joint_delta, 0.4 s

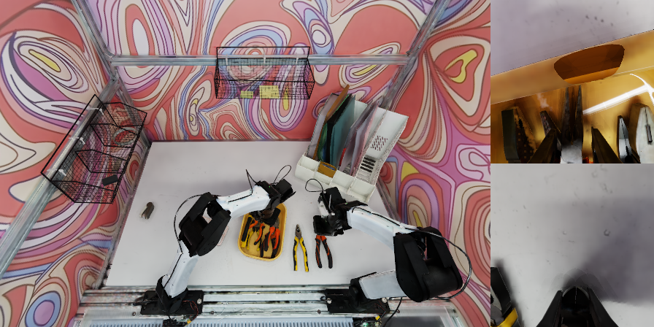R joints 14 83 39 -37 -5 16, 239 -229 15, 16 12 -98, -1 -99 -13, 23. L joints -51 123 93 -54 -9 -21, 294 -11 23, 19 2 -98, -47 -88 -11, 32. Camera -120 59 885, 63 0 -78, -1 -100 -1

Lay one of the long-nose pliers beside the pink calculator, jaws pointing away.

R498500498502499499514 L502500499501500500468
